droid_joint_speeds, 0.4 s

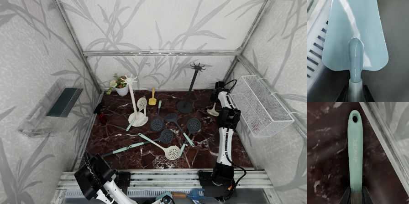R joints -13 158 147 -52 13 9, 597 -489 12, 38 -33 -87, -46 -88 13, 15. L joints -131 93 48 -40 -18 -74, -138 64 19, 18 -27 -95, -83 -56 0, 20. Camera -122 60 869, 64 0 -77, 0 -100 -1

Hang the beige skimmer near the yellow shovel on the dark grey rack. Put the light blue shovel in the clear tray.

[0.00, -0.03, -0.08, 0.06, 0.00, 0.00, 1.00, 0.00, 0.00, 0.00, 0.00, 0.00, 0.00, 1.00]
